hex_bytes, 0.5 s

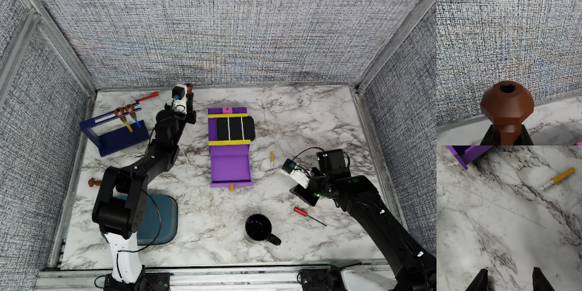R 251 822 253, -35 89 28, 58 -4 82, 39. L -106 733 549, 27 7 96, 96 1 -27, 19. Camera 914, 0 90 44, 100 0 0

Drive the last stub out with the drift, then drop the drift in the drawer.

5336BE82186271474E86D6F262279AB3D8057E5FFF
